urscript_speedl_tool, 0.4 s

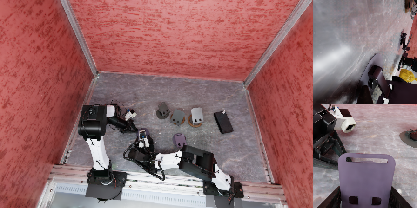R -65 925 354, -14 39 91, 99 -1 16, 59. L -109 949 408, 80 58 -17, 57 -81 -12, 0. Camera 961, 1 84 54, 100 -1 0

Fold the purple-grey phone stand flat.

speedl(in_tool([-0.004, 0.006, -0.003, 0.00, -0.57, 0.01]), a=5) # right
rq_move(134) # right
speedl(in_tool([0.000, 0.000, 0.000, 0.00, 0.00, 0.00]), a=5) # left
rq_move(255) # left
